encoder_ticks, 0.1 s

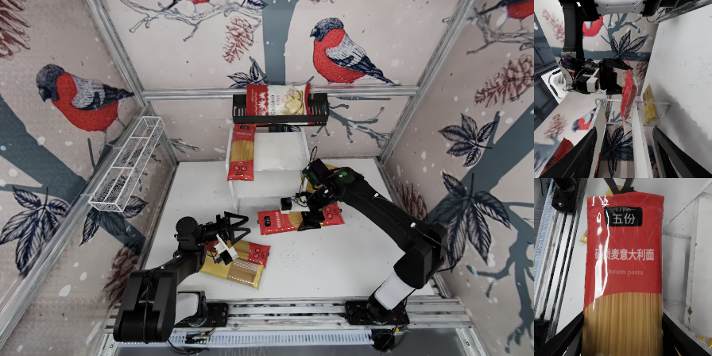R joints 35 96 93 -70 -23 -61, 258 -45 219, -3 47 -88, 99 14 5, 79. L joints -1 71 16 65 79 78, 230 136 227, 20 -98 2, -6 -3 -100, 70. Camera -118 58 900, 64 0 -77, -1 -100 -1
2450,3144,3109,1248,1791,1359,79,2042,2861,2226,2785,2943,2940,70

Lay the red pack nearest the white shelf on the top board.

2446,3166,3131,1219,1762,1358,38,2040,2871,2246,2719,2965,3018,71
